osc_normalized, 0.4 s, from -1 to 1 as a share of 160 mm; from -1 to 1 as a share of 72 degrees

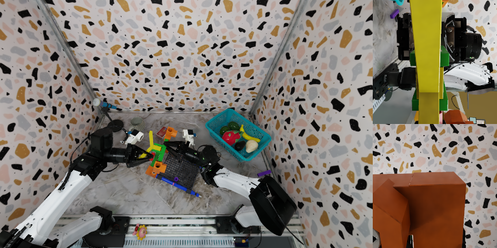R 254 22 315, 32 92 22, 11 19 -97, 16. L 192 83 321, 4 -98 -18, -10 -19 98, 14. Camera -114 -55 889, 64 -1 -76, 0 -100 1

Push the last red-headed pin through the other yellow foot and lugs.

[-0.030, 0.009, -0.004, -0.005, 0.001, 0.015, 0.98, 0.027, 0.001, -0.006, 0.005, -0.002, 0.008, 1.00]
